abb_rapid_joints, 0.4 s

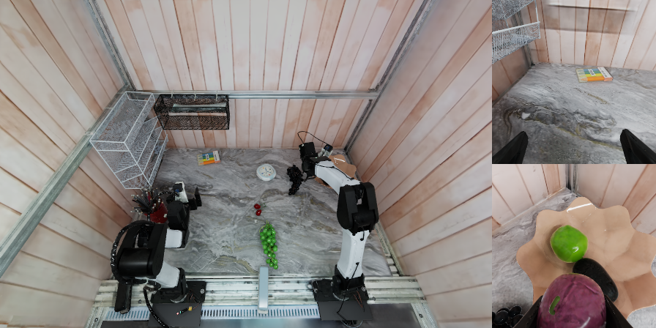R joints 10 118 92 -32 41 44, 506 -325 129, 50 -58 -65, -74 -67 3, 54. L joints 0 88 16 62 -6 -3, 380 321 119, 98 9 -20, 10 -99 4, 94. Camera -118 47 909, 64 0 -77, -1 -100 -1
T_ROB_R: MoveAbsJ [10.3,117.7,92.1,-32.5,41.1,44.5], vmax, fine, tool0;
T_ROB_R: g_MoveTo 53.7;
T_ROB_L: MoveAbsJ [0.2,88.3,15.7,61.5,-5.6,-3.3], vmax, fine, tool0;
T_ROB_L: g_MoveTo 94.2;

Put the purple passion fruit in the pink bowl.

T_ROB_R: MoveAbsJ [2.8,119.0,97.1,-35.3,45.2,46.9], vmax, fine, tool0;
T_ROB_R: g_MoveTo 48.6;
